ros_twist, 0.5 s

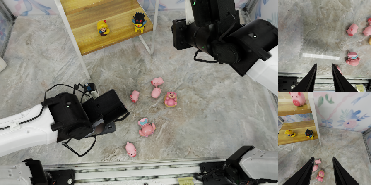R 359 -143 290, 79 15 -59, 18 -98 0, 45. L 159 104 97, 31 -5 -95, 13 -99 10, 41. Camera -41 -4 701, 45 -2 -89, -5 -100 0

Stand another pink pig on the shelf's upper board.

right_twist: {linear: {x: -0.058, y: -0.072, z: -0.052}, angular: {x: -0.01, y: 0.04, z: 0.15}}
right_gripper: {position: 0.045}
left_twist: {linear: {x: -0.066, y: -0.087, z: -0.037}, angular: {x: 0.03, y: 0.24, z: 0.19}}
left_gripper: {position: 0.042}
